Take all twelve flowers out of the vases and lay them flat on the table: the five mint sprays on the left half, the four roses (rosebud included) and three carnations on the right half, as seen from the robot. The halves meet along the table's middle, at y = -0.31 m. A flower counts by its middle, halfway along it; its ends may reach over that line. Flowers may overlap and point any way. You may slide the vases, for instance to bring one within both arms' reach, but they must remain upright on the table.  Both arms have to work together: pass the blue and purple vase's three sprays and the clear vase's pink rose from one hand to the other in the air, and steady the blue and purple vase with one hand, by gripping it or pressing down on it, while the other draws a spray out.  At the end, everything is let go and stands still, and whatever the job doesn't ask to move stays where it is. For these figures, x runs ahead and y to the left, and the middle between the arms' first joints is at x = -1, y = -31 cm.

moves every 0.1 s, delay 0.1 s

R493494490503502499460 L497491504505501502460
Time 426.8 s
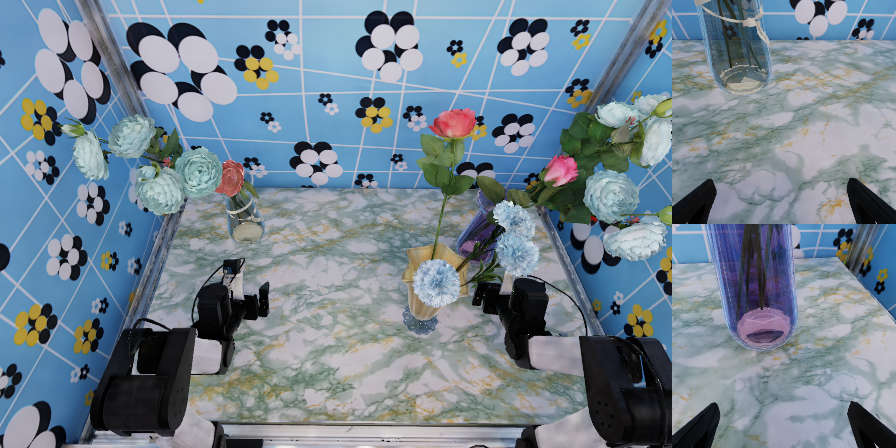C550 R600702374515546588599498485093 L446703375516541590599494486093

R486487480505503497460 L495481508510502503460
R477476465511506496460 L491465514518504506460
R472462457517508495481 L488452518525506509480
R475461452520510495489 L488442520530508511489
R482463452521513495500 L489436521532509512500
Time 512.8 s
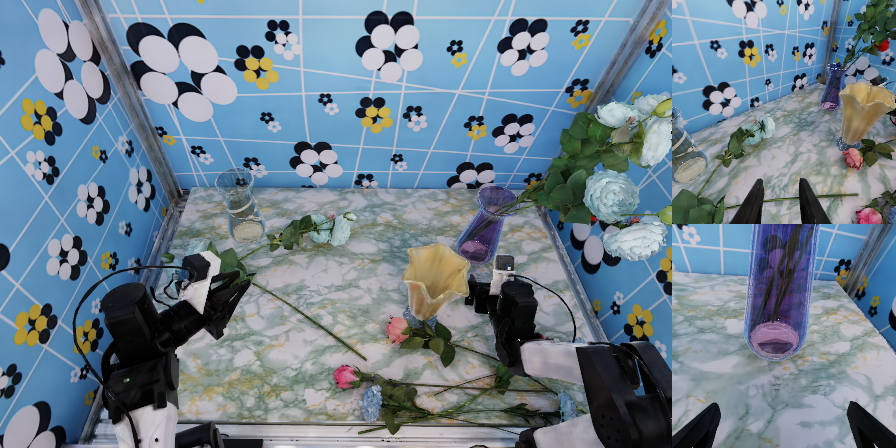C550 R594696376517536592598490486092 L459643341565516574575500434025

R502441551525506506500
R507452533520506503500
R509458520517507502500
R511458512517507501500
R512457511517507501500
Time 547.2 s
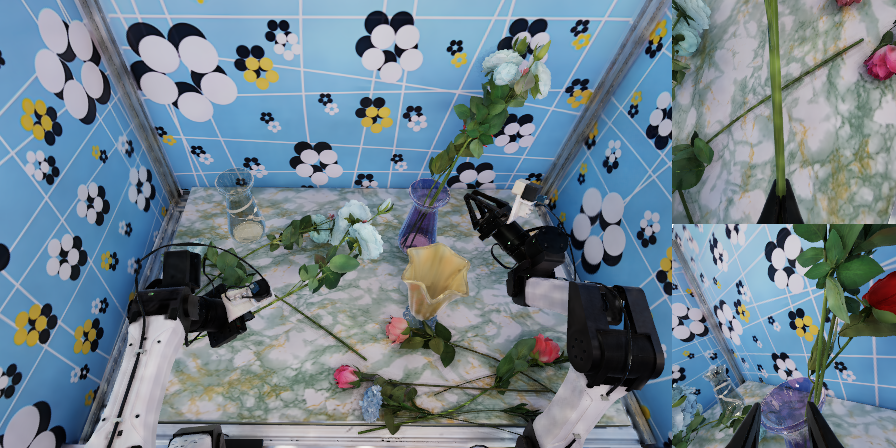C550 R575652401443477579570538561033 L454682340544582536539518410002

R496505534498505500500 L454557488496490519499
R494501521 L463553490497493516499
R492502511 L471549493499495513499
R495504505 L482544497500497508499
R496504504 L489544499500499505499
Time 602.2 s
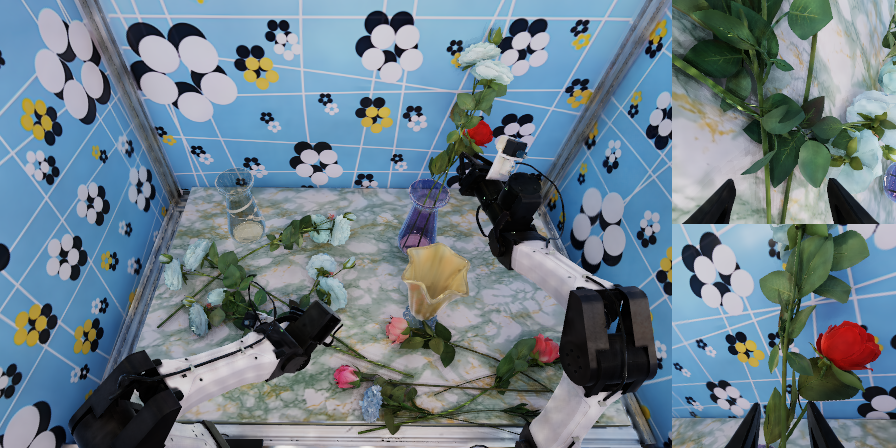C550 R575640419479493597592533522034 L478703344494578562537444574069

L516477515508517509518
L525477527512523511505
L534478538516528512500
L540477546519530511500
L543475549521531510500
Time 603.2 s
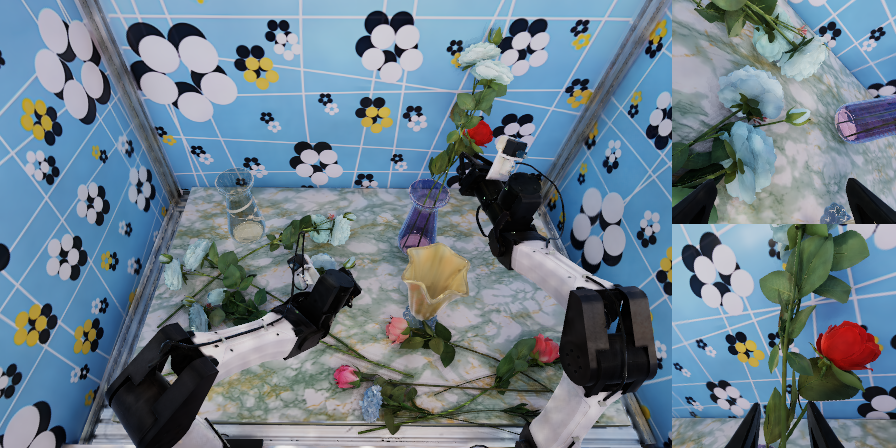C550 R575640419479493597592533522034 L499692369520556581578441521092

L548469542528534507500
L548468539529534507500
L546469536530534506500
L545470533531533506500
L543472530532533506500
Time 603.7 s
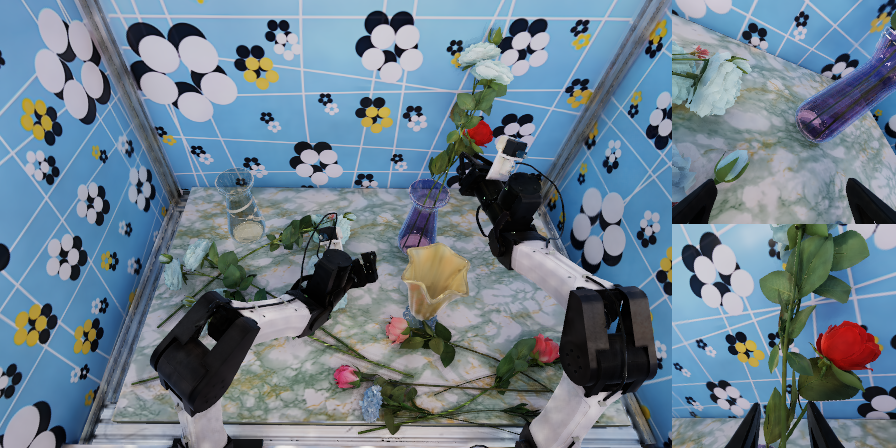C550 R575640419479493597592533522034 L514688385544538581584450478092

L542473527532533506500
L540473523533533505500
L539474521534532505500
L538477517534532505500
L538481515534531505500
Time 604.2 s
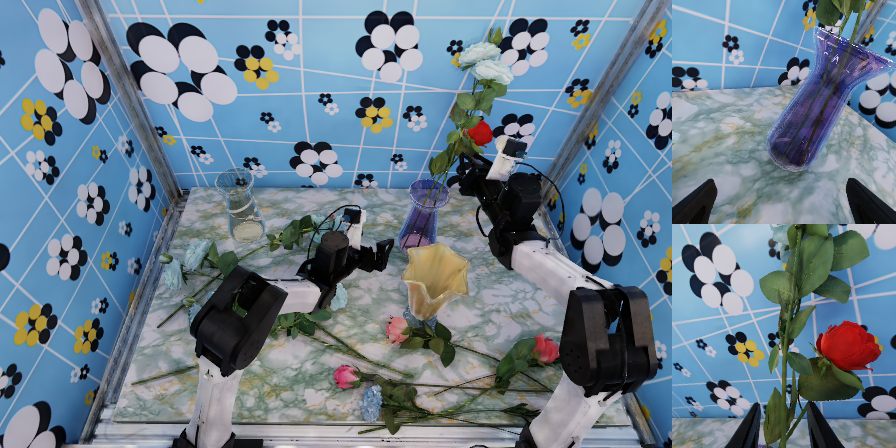C550 R575640419479493597592533522034 L527686398567520571573469439092

L538483512532529504500
L537485511530527504500
L536487508523520502500
L533488506516515501500
L522491500511510501500
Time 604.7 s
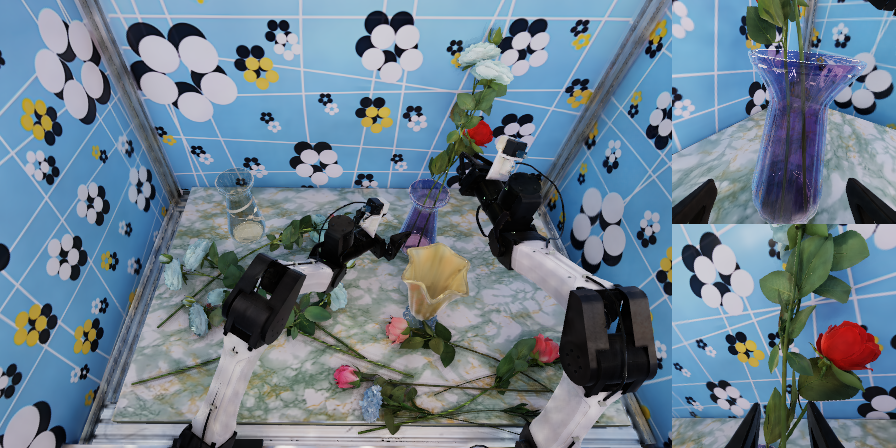C550 R575640419479493597592533522034 L540683408584504554554493416092

L512495496507507501500
L508500492504506501500
L507502492503505501500
L507502492502505501500
L506502492502505501500
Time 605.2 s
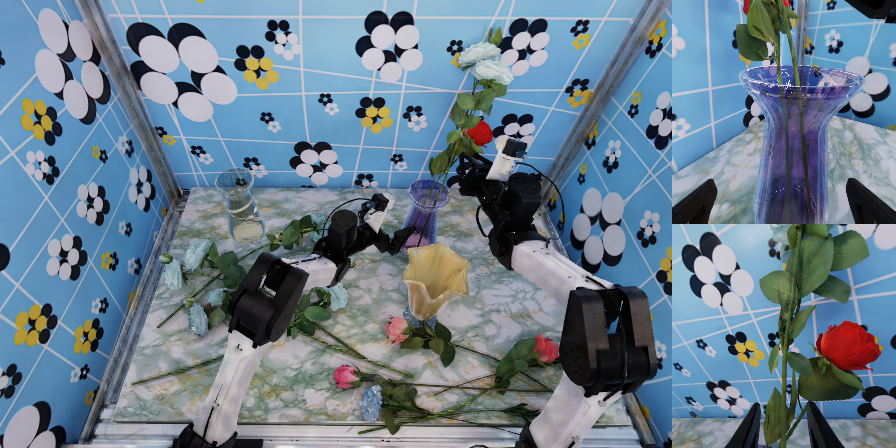C550 R575640419479493597592533522034 L542681409585501552552498415092

L506502493502504501500
L504501495501503500500
L502500497
hold
L499497501
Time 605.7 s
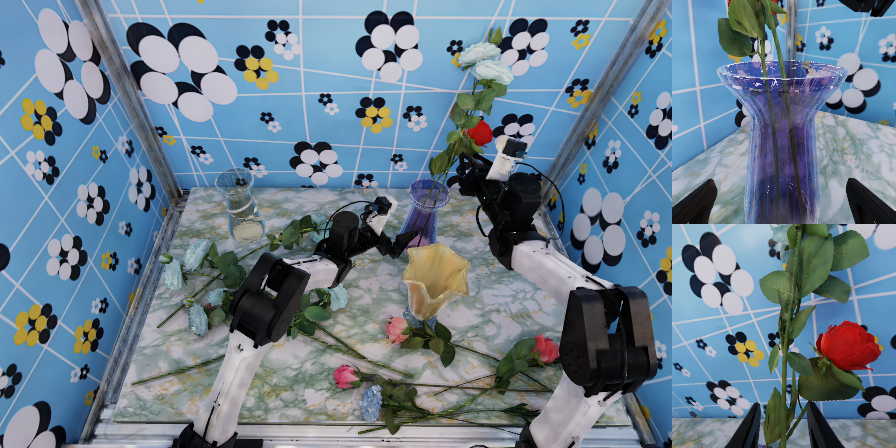C550 R575640419479493597592533522034 L544682407588502548548499412092

L499498501
L499497501
L499498501
L499498501
hold
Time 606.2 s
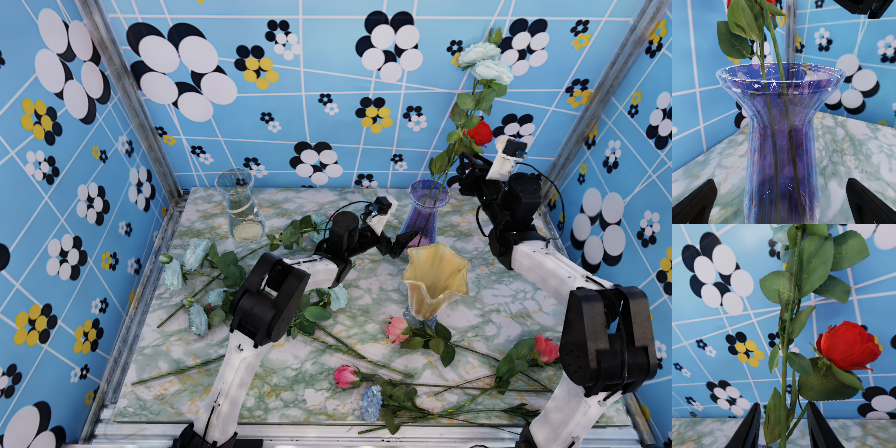C550 R575640419479493597592533522034 L544682407588501548548499412092

hold
hold
L504500504
L509500507
R498499509 L517501511
R495499518500499500500 L522504512499499500500
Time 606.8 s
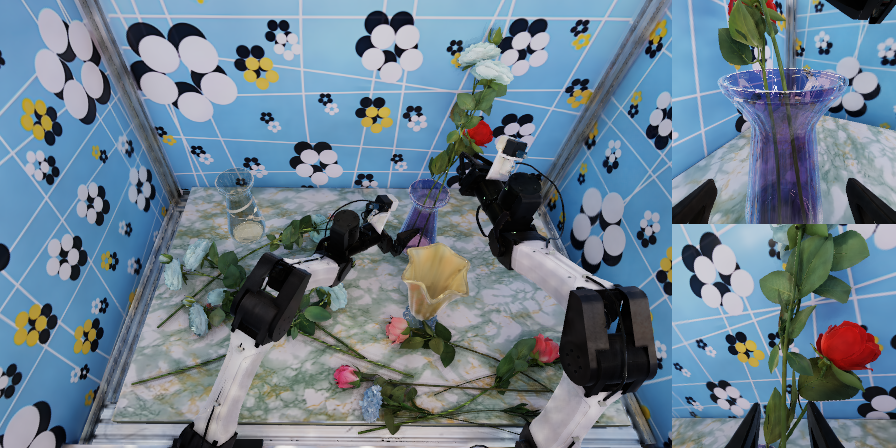C550 R575639419479493597592533522034 L546680409588499548548500412092

R493499527 L525507512498499501500
R491509532498498499500 L525510513496498502500
R490517533496498499500 L522509513496498502500
R489518532495499499500 L520508514496498503500
R489516527496499499500 L516507512495498503500
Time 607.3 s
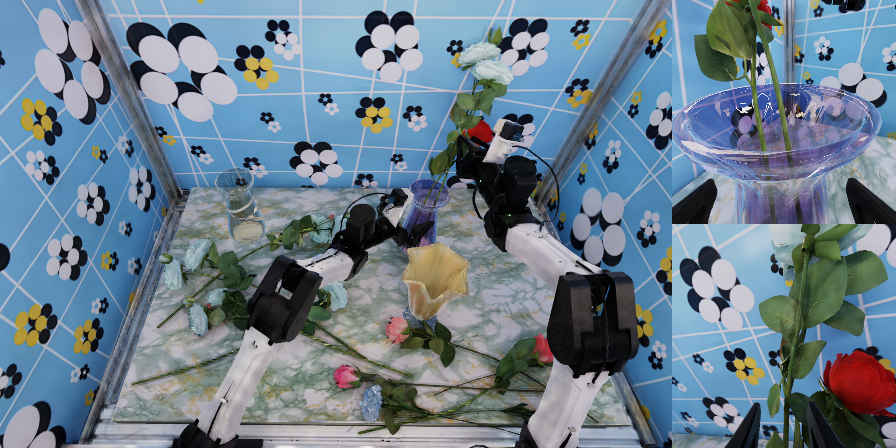C550 R574635429478489597592532524034 L555679413588496547547502412092

R489514522496499499500 L513507510495498503500
R491514516496499499500 L510507507495499503500
R492515513496499499500 L508507505495499503500
R493516509496499499500 L505509503496499503500
R494517506496499499500 L503510502496499502500
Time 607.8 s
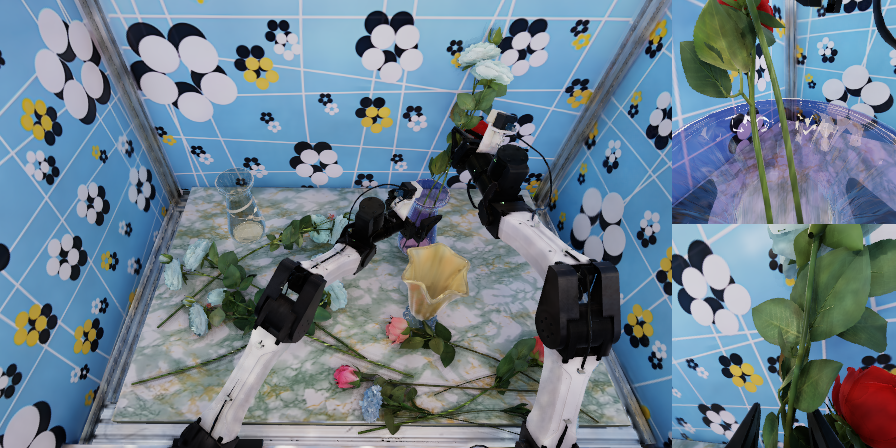C550 R572634436478490597592532524034 L560677417588497548548501412092

R494517505497499499500 L502510501496499502500
R494516504497499499500 L502509501497499502500
R494516504497499499500 L502507501497499502500
R495514504497499499500 L502506501497499501500
R496510503 L502506500
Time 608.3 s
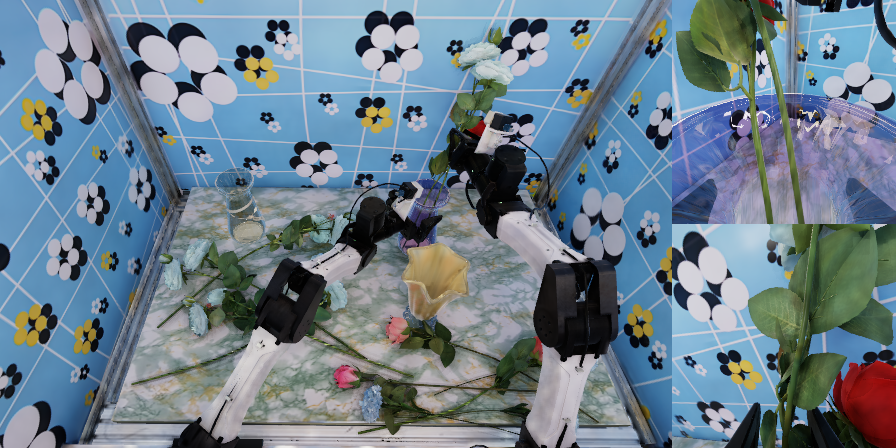C550 R571637437477492597591532524034 L560679417588499548548500412092

R499504501 L501505500
L500503500
R500497499
R500497499
R501497499
